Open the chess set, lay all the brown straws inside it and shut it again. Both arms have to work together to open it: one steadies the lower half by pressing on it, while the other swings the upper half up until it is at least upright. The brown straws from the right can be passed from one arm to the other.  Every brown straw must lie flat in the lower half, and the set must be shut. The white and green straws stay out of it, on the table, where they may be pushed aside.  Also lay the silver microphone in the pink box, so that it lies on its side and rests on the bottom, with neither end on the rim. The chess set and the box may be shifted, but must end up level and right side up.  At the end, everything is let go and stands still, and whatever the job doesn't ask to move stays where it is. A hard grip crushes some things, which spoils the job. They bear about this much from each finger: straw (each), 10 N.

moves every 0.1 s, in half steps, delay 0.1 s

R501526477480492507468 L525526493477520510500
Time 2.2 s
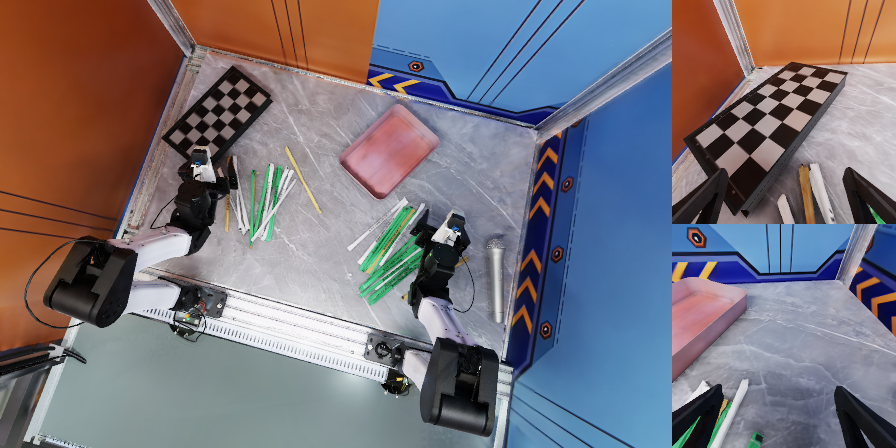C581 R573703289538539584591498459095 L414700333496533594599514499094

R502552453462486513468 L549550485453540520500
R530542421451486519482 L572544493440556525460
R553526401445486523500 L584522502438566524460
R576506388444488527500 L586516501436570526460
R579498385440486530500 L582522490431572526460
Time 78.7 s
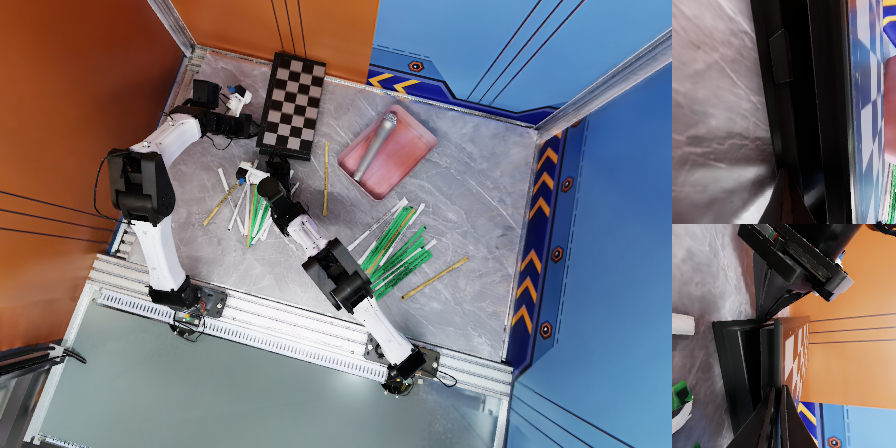C581 R455710343485519597520404521007 L443721363568570520573436476000

R543430490514532588500 L493512484493500501500
R551434486506536591500 L493512484492500503500
R557442482502538591500 L495512485492500503500
R558454478497538592500 L495512485493500501500
R556464475493536590500 L493512484493500501500
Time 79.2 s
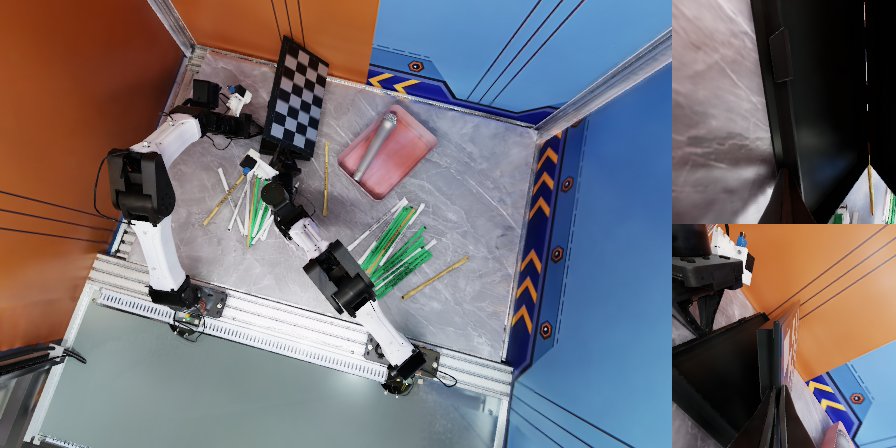C581 R463699342500505600566425504005 L443721363568570520573436476000

R554474473490532589500 L493512484492500503500
R551482469487526585504 L495512485492500503500
R550488468484520586500 L495512485493500501500
R546492467484516586500 L493512484493500501500
R541492467484510586500 L493512484492500503500
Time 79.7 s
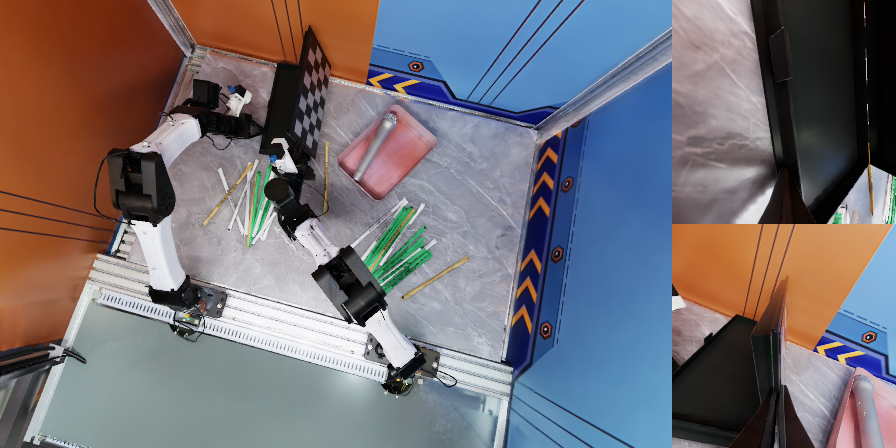C581 R476693340517511598595471487005 L443721363568570520573436476000

R537492468487506590500 L495512487493500501500
R536496465491500591500 L495512487492500503500
R536500465494496595500 L495512487492498503500
R538510464496494594500 L494512489492498503500
R538518466497494592500 L494512489494498504500
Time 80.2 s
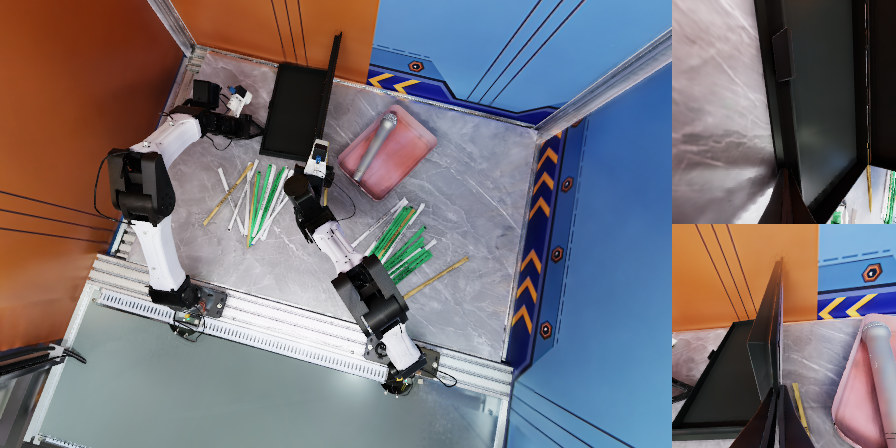C581 R489694336513524596596521481004 L443721362569570519573435476000

R532522470498496585500 L491512490494498504500
R525524476495500580500 L490512492496498505500
R517524479494502573500 L490512494496498505500
R515526480492504568500 L490512494496498505500
R512526481491504559500 L490512494496498505500
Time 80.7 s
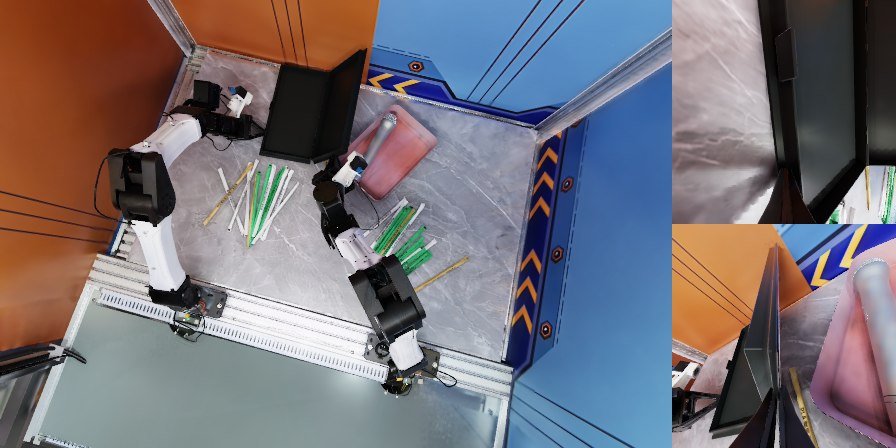C581 R499701333502530596575563479005 L444721361569570519572435477000

R512526481490504550500 L490512494496498505500
R504514484492502536500 L490512494496498505500
R499506487493502523500 L491510494496498505500
R496500490494502515500 L489512495496498505500
R494498489495502511500 L491510496498498506500
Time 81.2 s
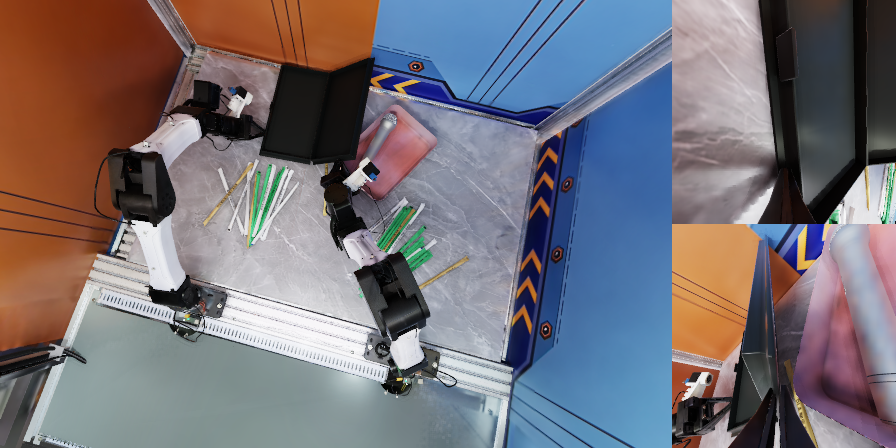C581 R502705332498533594559576475005 L444721361569570518572435477000

R494496489496502509500 L491512494496498505500
R494496489496502509500 L489512495496498505500
R494496489497500507500 L489512495498498506500
R493494491 L491510496498498506500
R492492493 L489512495498498506500
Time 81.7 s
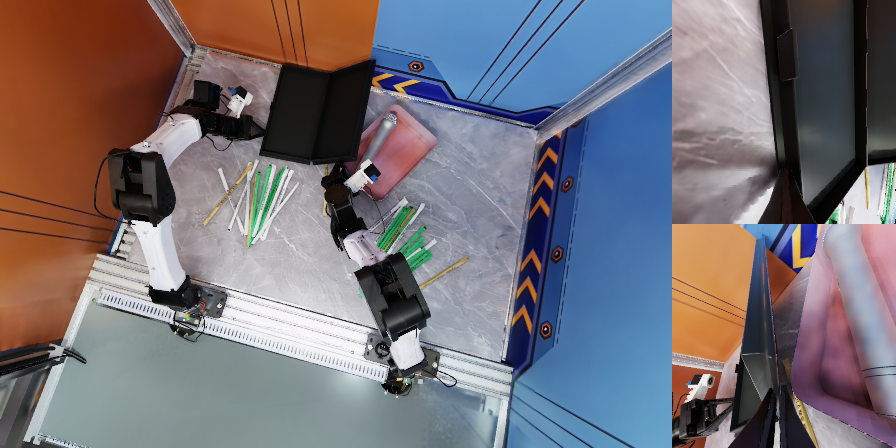C581 R502706331498534594556579473005 L444721361569570518572435477000

R493494495 L489512495498496506500
R493498497 L489512495498496506500
R494500498 L488512497498496506500
R496500498 L488512497498496506500
L488512497498496506500
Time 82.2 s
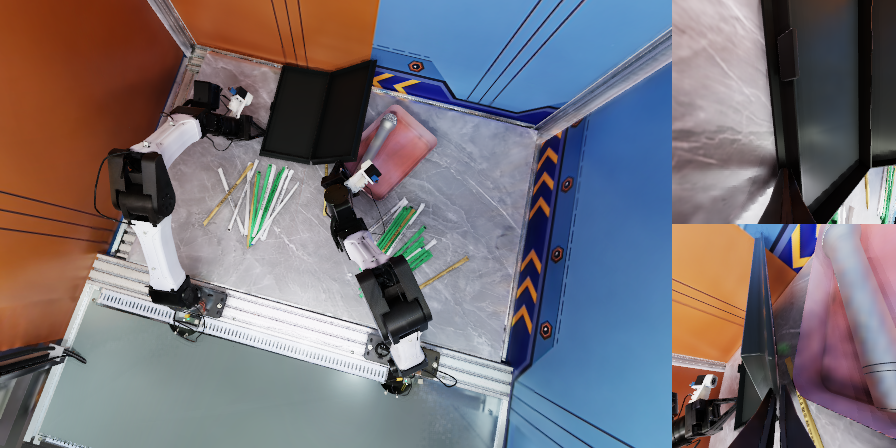C581 R502705330498534594555579473005 L444721361569570518572434477000

R497500501499498497490 L490512498498496506500
L488512497498496506500
R497500501501498498522 L488512497498496506500
R499500502501500498522 L488512497496496505500
R499498502501500498516 L491510501498496506500
R501506503 L492506503498496506500
R497506486 L492508499495498507500
R493502469 L491510494493498506500
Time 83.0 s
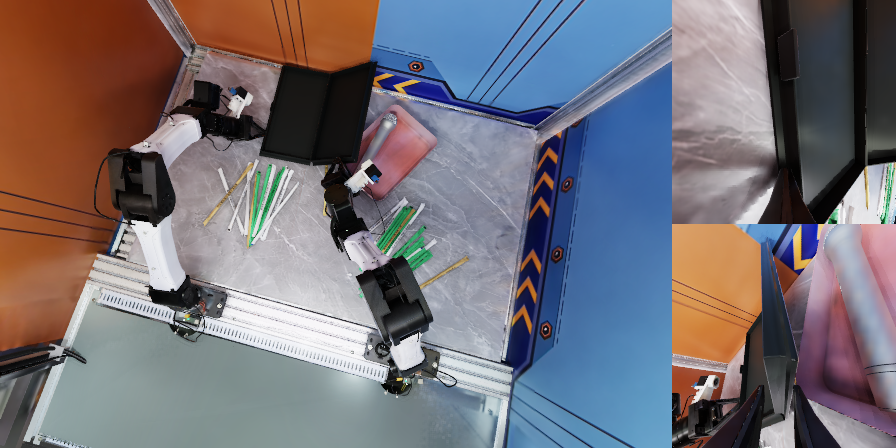C581 R502704330498534594554579473026 L444721361570570518572434477000

R492498451493500495500 L485494494493498508500
R487496443491498494500 L478476491493498508500
R488478443488498493500 L470446499495496507500
R501480444480500490500 L464416509500496504500
R522514425466504477500 L474394515509492504500
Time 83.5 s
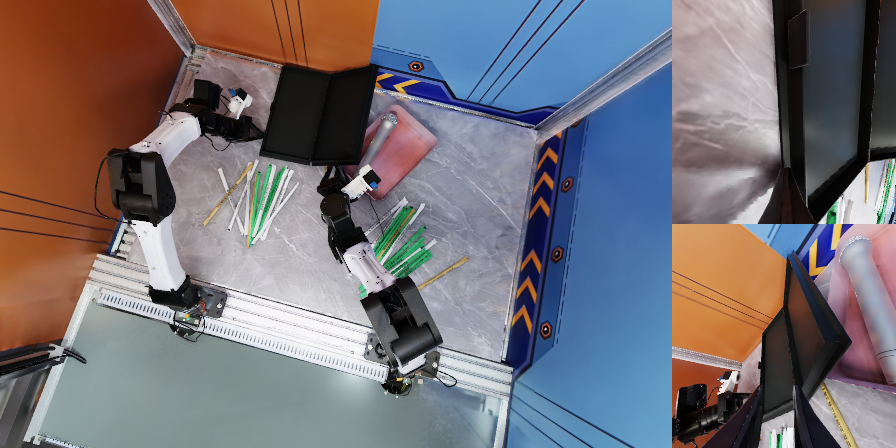C581 R500692323497528596553582478026 L442722358566574513575437482000

R537550403453504468500 L491368529521490502500
R558600364433506451514 L526364504529486508500
R572628335418506441514 L557360476533484514500
R582632315413506432508 L591362446537484520500
R590628306412506430500 L617368442541484521500
